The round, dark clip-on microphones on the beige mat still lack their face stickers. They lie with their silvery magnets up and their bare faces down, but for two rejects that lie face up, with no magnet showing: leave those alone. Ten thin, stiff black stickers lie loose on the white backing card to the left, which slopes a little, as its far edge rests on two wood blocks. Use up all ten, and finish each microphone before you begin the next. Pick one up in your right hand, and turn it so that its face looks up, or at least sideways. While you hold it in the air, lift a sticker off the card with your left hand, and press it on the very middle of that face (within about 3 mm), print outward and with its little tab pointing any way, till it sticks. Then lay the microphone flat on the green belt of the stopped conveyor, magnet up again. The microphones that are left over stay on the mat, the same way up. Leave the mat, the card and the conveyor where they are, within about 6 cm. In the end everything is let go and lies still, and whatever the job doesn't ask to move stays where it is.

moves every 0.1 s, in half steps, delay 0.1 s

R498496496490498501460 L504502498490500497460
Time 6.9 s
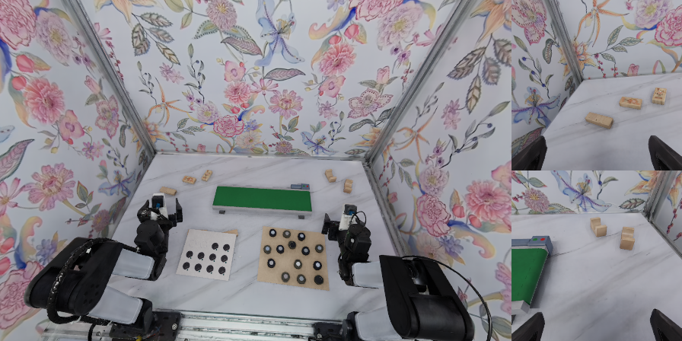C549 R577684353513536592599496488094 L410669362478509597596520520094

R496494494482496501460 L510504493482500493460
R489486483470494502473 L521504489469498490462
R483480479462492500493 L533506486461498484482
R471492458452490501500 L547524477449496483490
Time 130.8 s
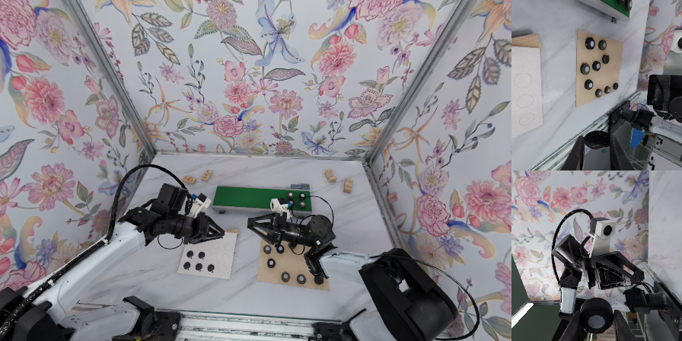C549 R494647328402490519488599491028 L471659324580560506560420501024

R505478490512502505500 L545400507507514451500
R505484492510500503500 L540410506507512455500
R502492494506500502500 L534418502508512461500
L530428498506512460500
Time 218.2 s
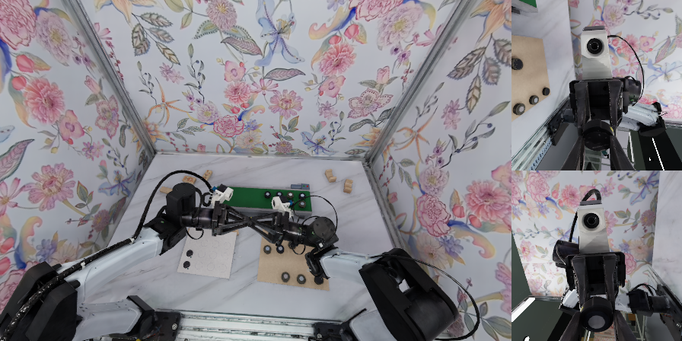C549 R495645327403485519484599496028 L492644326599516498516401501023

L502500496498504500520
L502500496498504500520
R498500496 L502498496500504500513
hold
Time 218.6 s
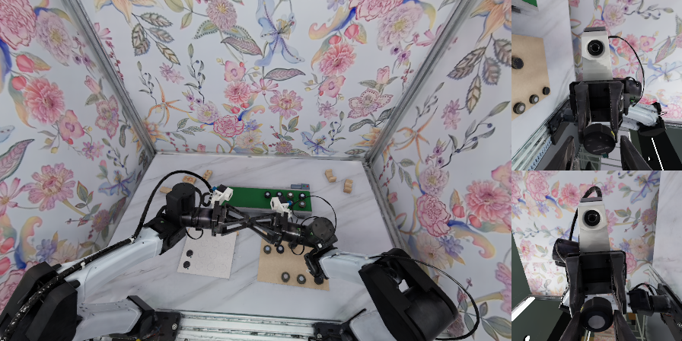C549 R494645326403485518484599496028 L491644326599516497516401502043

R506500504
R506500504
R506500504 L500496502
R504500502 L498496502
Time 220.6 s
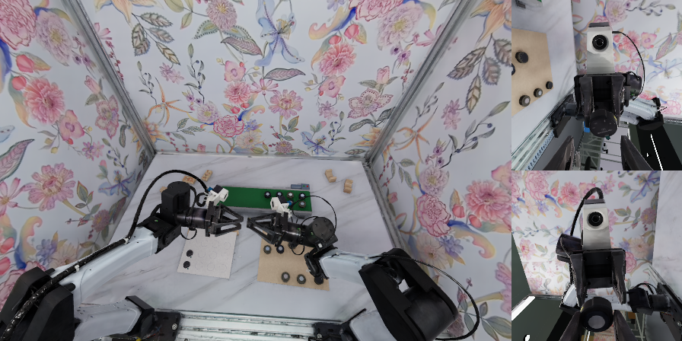C549 R494645327403485517484599496028 L487643326599516495516401502043

L498494502
hold
hold
hold
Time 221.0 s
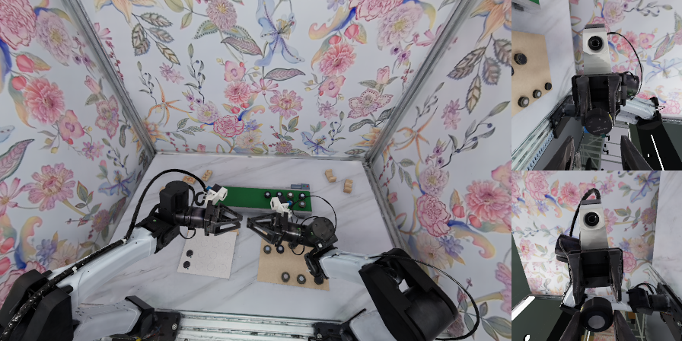C549 R494645327403485517484599496028 L487643326599516496516401502043

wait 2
R502502500505500492500 L496502500502498508493
R506504500511498481500 L492502500505498514493
R512506503516496469500 L480506499510494525500
R517510509522494459500 L470516502510492533500
R519526519519494449500 L456536501509488542500
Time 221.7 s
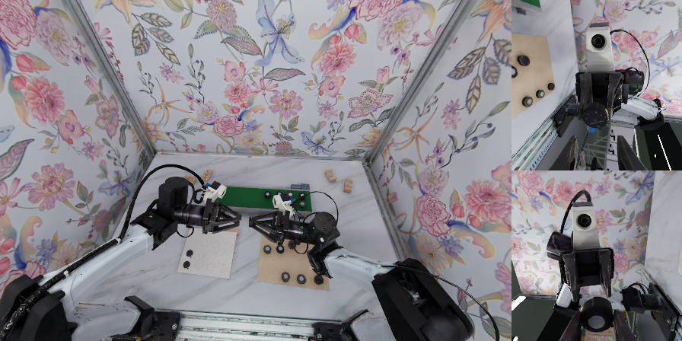C549 R496642328402494517494600505028 L485640326597522497522403496037

R520548525513492443500 L446554499505488546500
R520568533506492438500 L436576494501488550500
R522580537502492436500 L427582490499488552500
R523588541498492436500 L423588489497490550500
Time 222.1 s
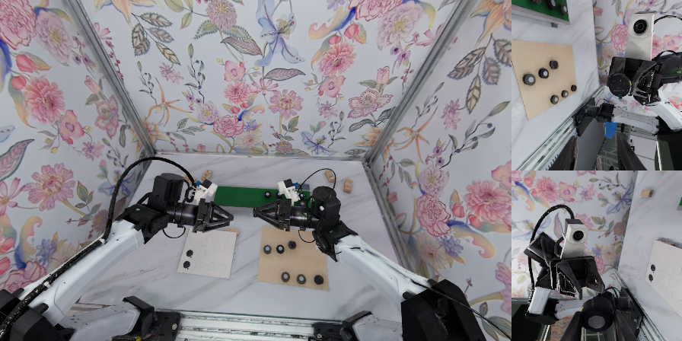C549 R500641336403516518519597517028 L477645327591541504541409494037

R523598547494492436500 L421588487497490548500
R520590529491494450500 L439572488496494538500
R520582527493494450500 L439572486496494538500
R520576531495494450500 L435578486496494540500
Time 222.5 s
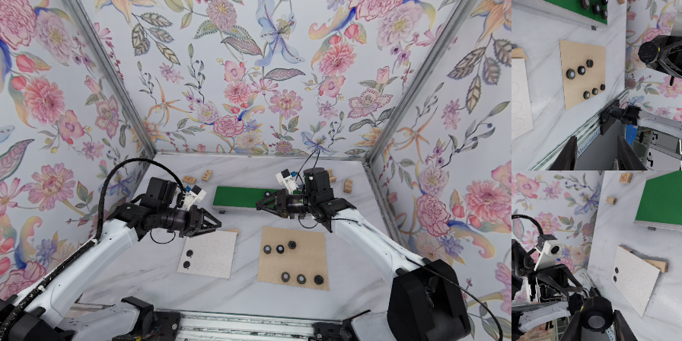C549 R502649344409538517541590518028 L468653326583555508555417495037

R514558531495494458500 L443570487496494534500
R516562535495494456500 L441580484492494537500
R518568535493494452500 L437594480488494539500
R514558531494496460500 L445586479488494535500
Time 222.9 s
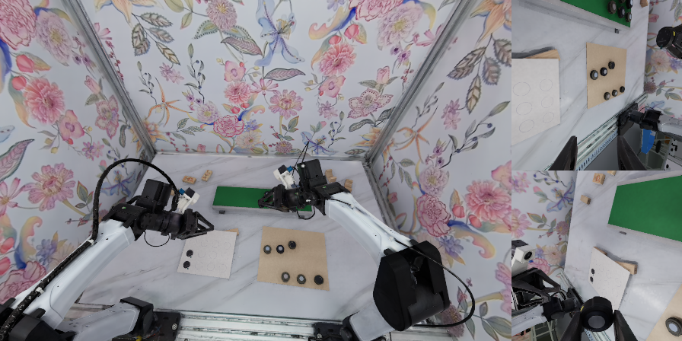C549 R504655352420557516560578520028 L459660327573567512568427496037

R514564533491496456500 L441590480486494537500
R516570531489496453500 L437594480486492539500
R512560527492494460500 L445586479486494535500
R510568525489494457500 L443594477484492537500
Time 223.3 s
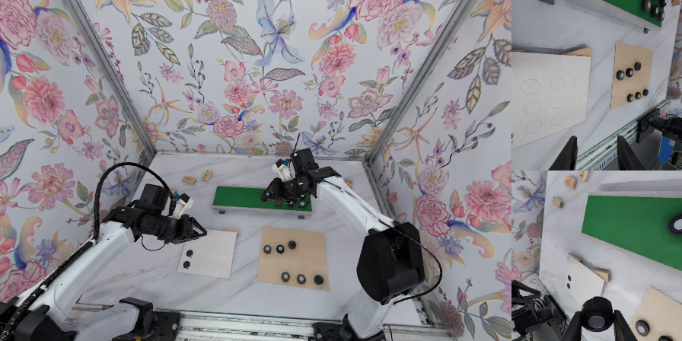C549 R506660360431570517572566521028 L453667326564576514576436499037

R509574521489492453500 L441598480484494539500
R505562520489492459500 L447590479484494535500
R507570518489492457500 L445596483486492537500
R511578517487494451500 L443598485488492541500
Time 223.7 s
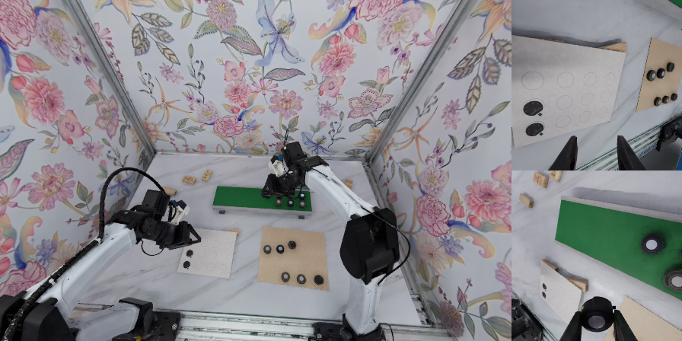C549 R507666367445582516583552522028 L446676325552584513585447503037

R509568513489494459500 L449588487488492535500
R509576511489492455500 L453584489488492537500
R512580503487494455500 L459576490490494537500
R508570507489494459500 L463572488490494535500
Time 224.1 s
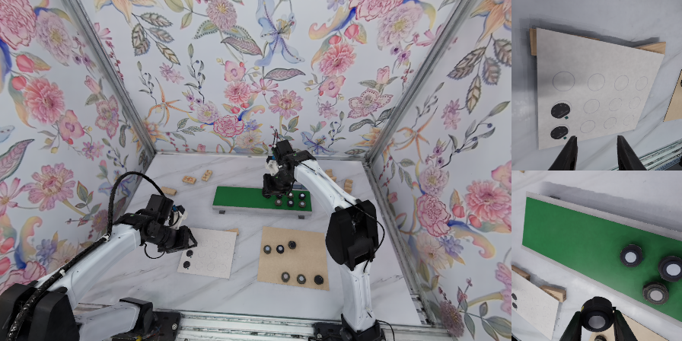C549 R507673373461591515591535524028 L441685325540591513591459506037

R508572498489494459500 L469566484488492537500
R511566489489494459500 L473558484488490537500
R509560489490494461500 L475552482488490535500
R507552486490494467500 L475546482490490529500
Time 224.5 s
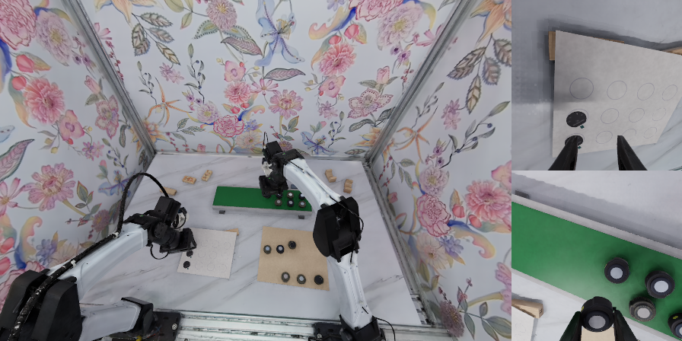C549 R508680377478596515595518526028 L439692326526596512596473507037

R509548483490496471500 L473542482490488531500
R511548479490496471500 L477540481490488533500
R509546481490496473500 L477542479488488535500
R505542482491496477500 L477534483490490529500
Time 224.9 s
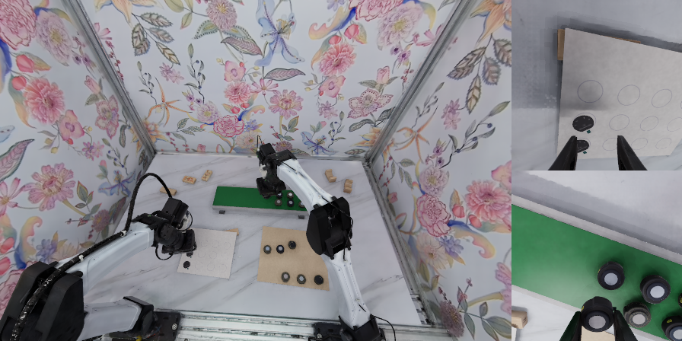C549 R508682378487598515596508528028 L438694325517598511598482509037

R503542480489498483500 L475528487494488528500
R503542480489498487500 L477524489496490530500
R503540480489498491500 L481522489496492526500
R501540480489498491500 L479518489495492520500
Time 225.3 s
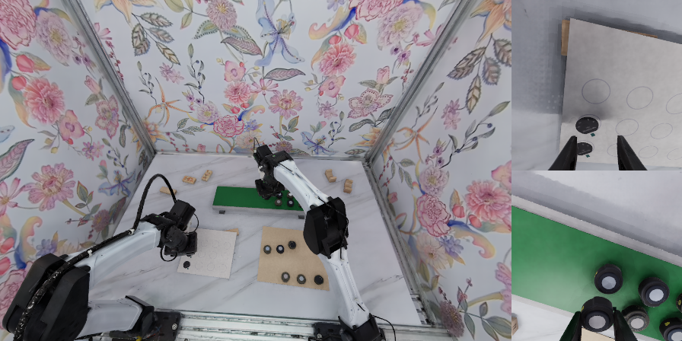C549 R508684378492598515596503528028 L438697325507599510599492510037

R501540480489498491500 L477516491495492516500
R501540480489498491500 L479514491495492514500
R501540480489498491500 L481514489495494512500
R501540480490498493500 L483514489495494512500
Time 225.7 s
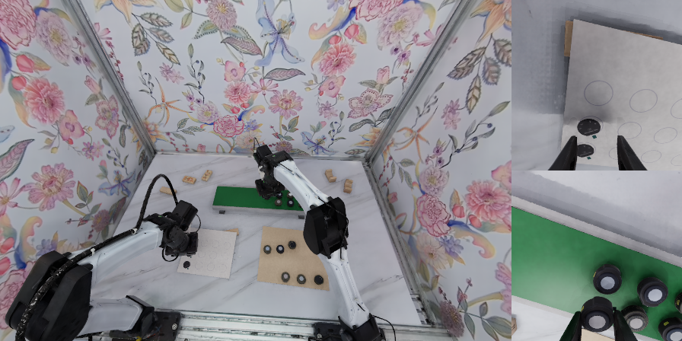C549 R509684378492598516596503528028 L437697325505599511599494512037

R499540480488498493500 L485514487495496510500
R499536482490498493500 L489510487495498508500
R499524486492498495500 L491508489494498504500
R501510490 L495506488
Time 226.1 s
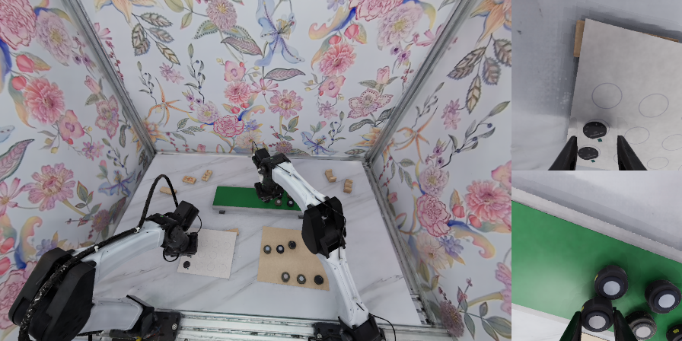C549 R508688377495599513596501529028 L436698325501599510599498514037

R502508492 L497504490
R504508494 L498504492
R502508494 L498502494
R502506494 L500502496
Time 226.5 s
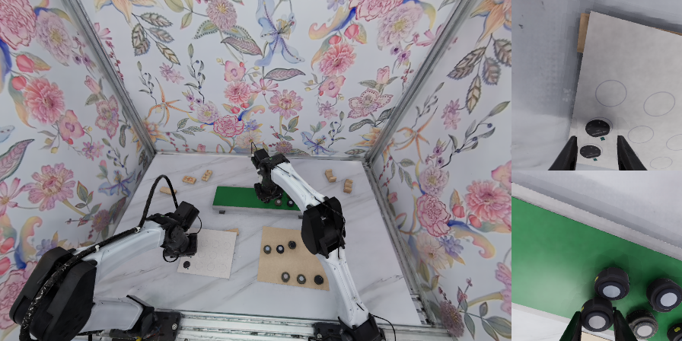C549 R508688376495599512596501529028 L435698324500600509599499514037

R502506496 L500502496
L500502496
R500494504
R500490504
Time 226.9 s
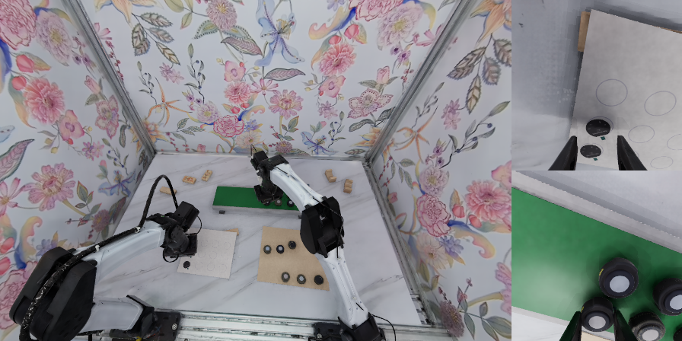C549 R508690375496600509596501530028 L435698324500600508599499514037

R500490504
R500490504
R500490504
R500488504504502502514 L500504502
R500488504504502502513 L502506502
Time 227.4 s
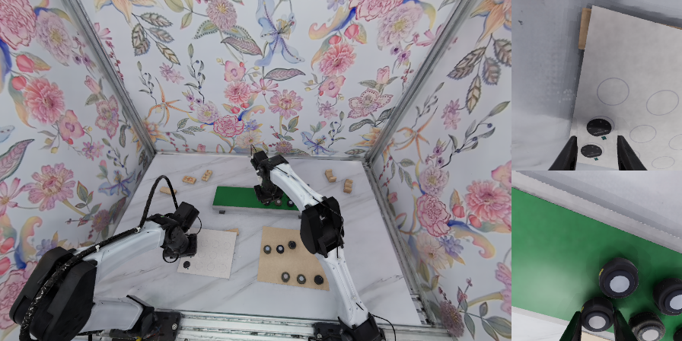C549 R508690375496600509596501530030 L435698323500600508599499514037

R500478502508494504508 L502506504
R500468498512488507500 L502506506
R499450484521476511500 L502506508
R493426480529468516500 L504506508
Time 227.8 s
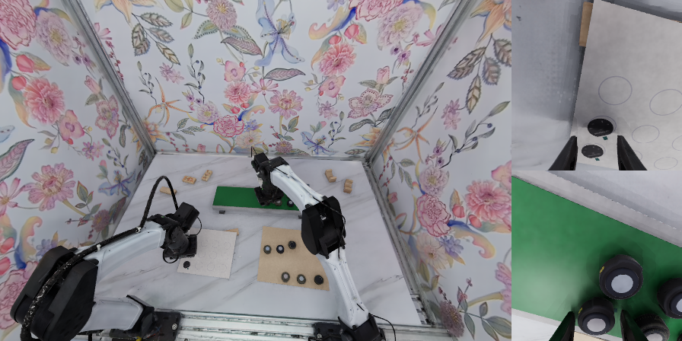C549 R509692373496600509595501532040 L435699323499600507599500514037

R486414467539464520509 L504506508
R482416461546462523509 L504506508
R478440473537472520505 L504504508
R470454470535472518500 L504504508
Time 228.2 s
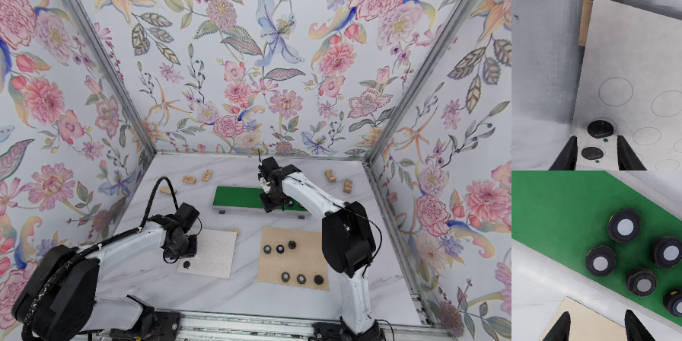C549 R513682362488597520588501548048 L435700323499600507599500514037

R466466462533472518500 L504504508
R474476439529472514500 L502504508
R474474435525472513500 L502504506
R470472442525472513500 L502502506
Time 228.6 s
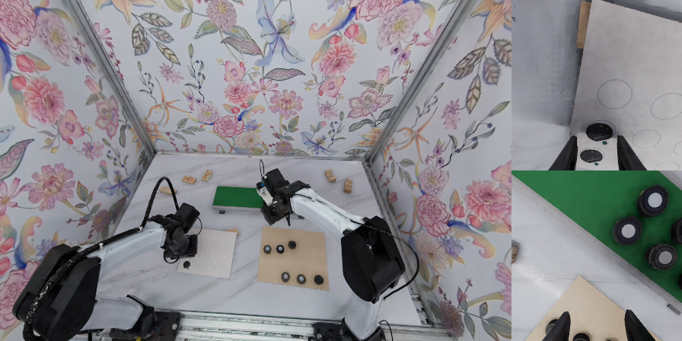C549 R511681351481594527581500558048 L435700323500600508599499514037

R474484441519474511500 L502502504
R478506437510474505500
R478520437502472502500 L500502500
R480526441500474498500
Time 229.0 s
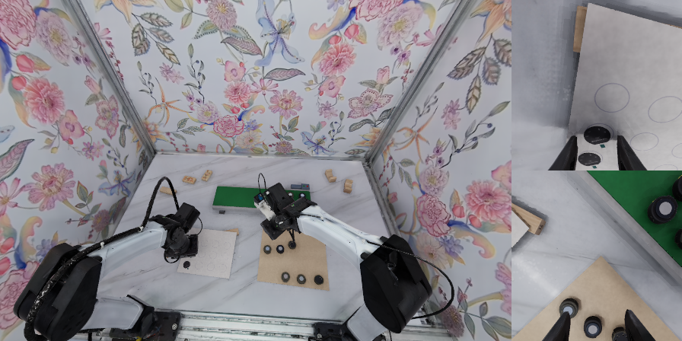C549 R510683341477593528574499567048 L435700324500600508599499514037

R481538447496470494500 L500504500
R483540455494468492500
R484530471496474494500
R489538479494472492500 L500502500
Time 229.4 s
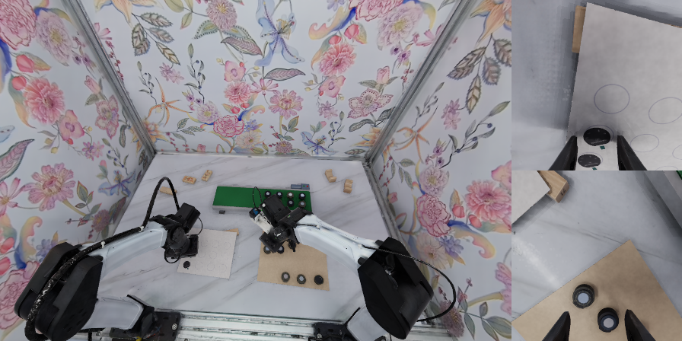C549 R509688333478595521564498576048 L435701324500600508599499514037

R491548479489472491500 L500502500
R493546480489474491500 L500504498
R493540482492476493500 L500504500
R491532487492478495500
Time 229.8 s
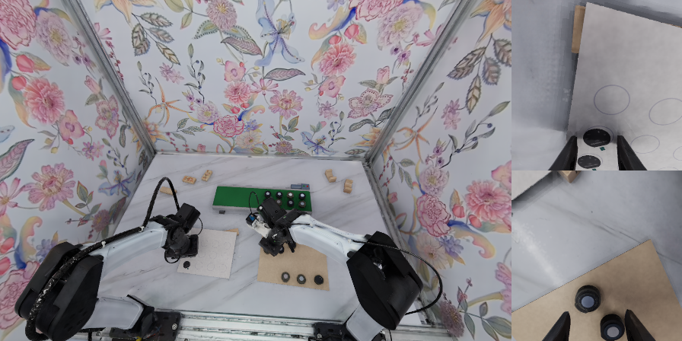C549 R509694331481597514555499584048 L435701324500600508599499514037

R491528487494480494500 L500502500
R491528489492486496500 L500502500
R489522491494490496500
R490516493494494498500
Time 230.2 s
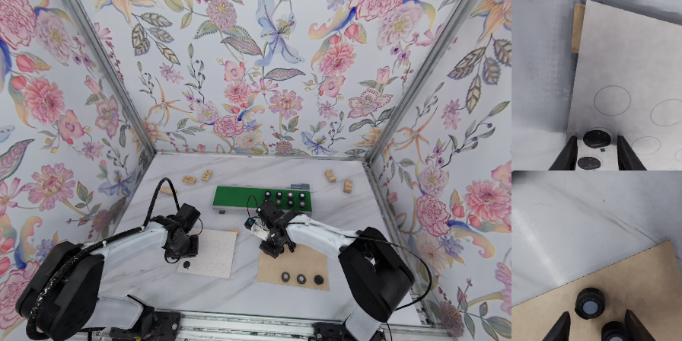C549 R509697330482598511549499587048 L435702324500600508599499514037

R490516495496496498500 L500504500
R488514497496496498500 L500504500
R488514497 L500504500
R488512499 L500504500
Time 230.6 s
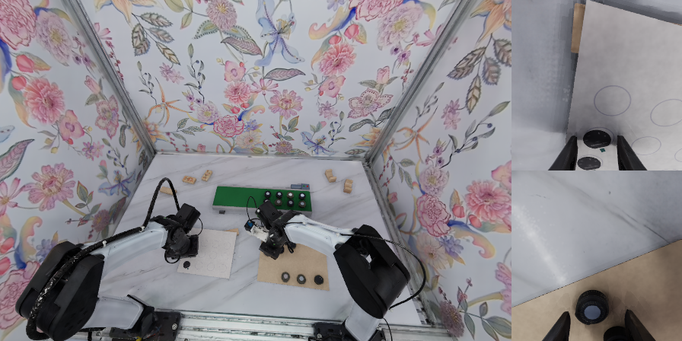C549 R509700329484598508549500587048 L435702324500600508599499514037

R488506501 L498504500
R486504501
R486502501
R486502501
R488502503
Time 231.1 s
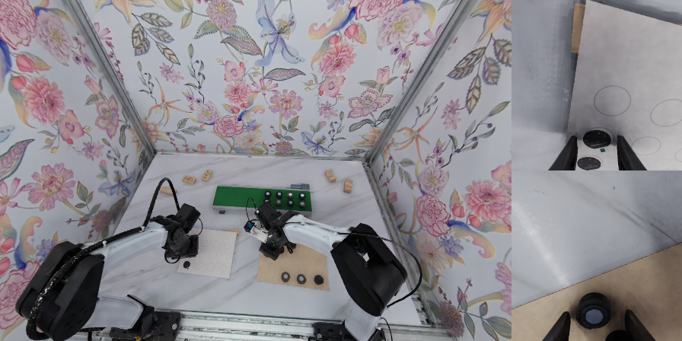C549 R509701329485599507548501588048 L435702324500600508599499514037

R490500503
R494498502
hold
hold
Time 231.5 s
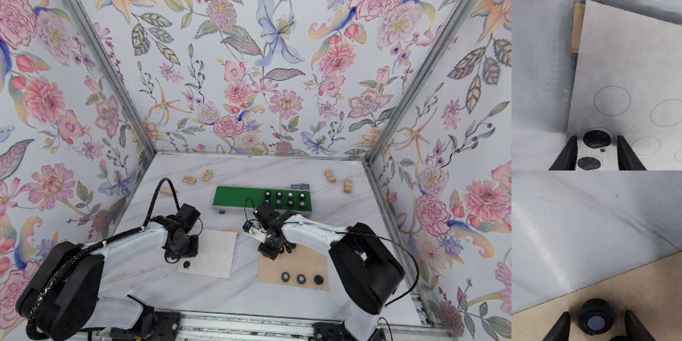C549 R508701329484598508547501588048 L435702324500600508599499514037

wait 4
R500502500
hold
R500502500498500500474
R500502500498500500474
R502502500498500498486
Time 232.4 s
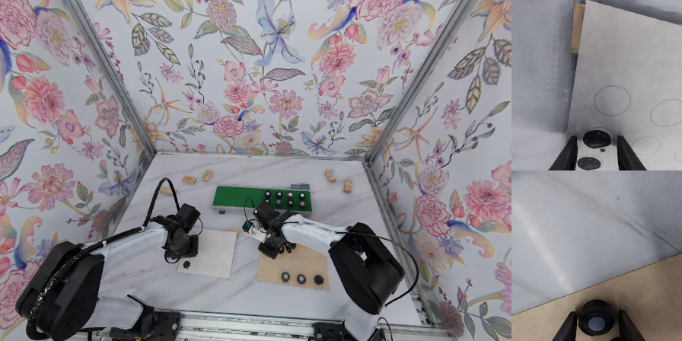C549 R507701329484598507547501588029 L435702324500600508599499514037

R504502498498500498494
R504502498498500498494
R504502498498500498494
R504492498498500498504
R504482498
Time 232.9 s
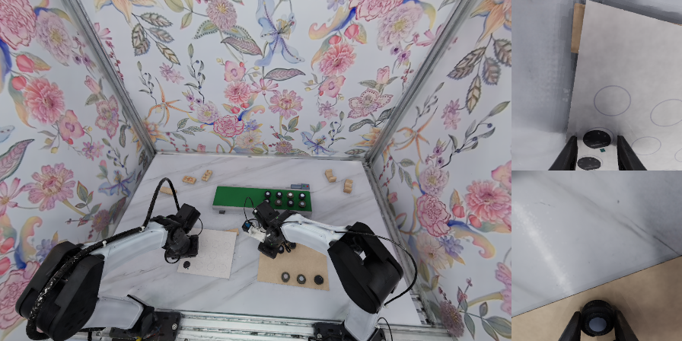C549 R507701329484598507547502588029 L435702324500600508599499514037

R504474498494506506500
R502468496491510515500
R502458496486516527500
R500446498482522537500
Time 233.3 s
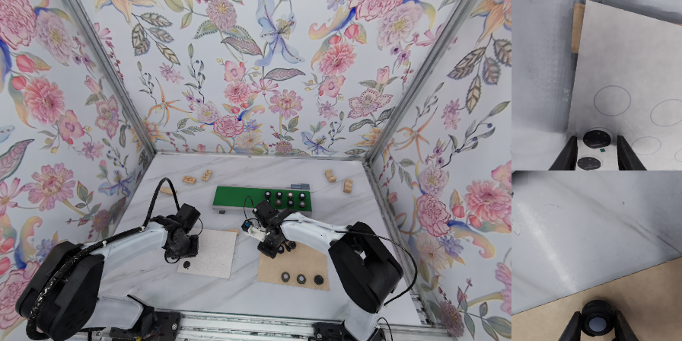C549 R507700328480598502548508587029 L435702324500600508599499514037

R496430500481526545500 L500504500500500500483
R490424495479526547500 L500504500500500500483
R485424487477524549500 L494504498500500504491
R483424483477524549500 L492504496
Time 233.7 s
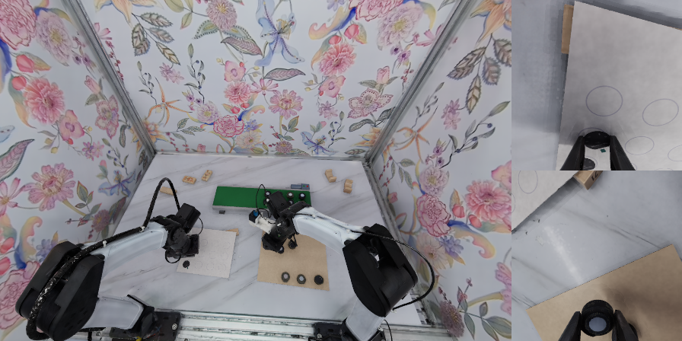C549 R507692330463593499555523580029 L436702325502600509599497514023

R483424483477524549500 L492504496
R483426481475524552500 L492504496
R483428479475524552500 L492502496498500504506
R481428483475524554500 L492502496
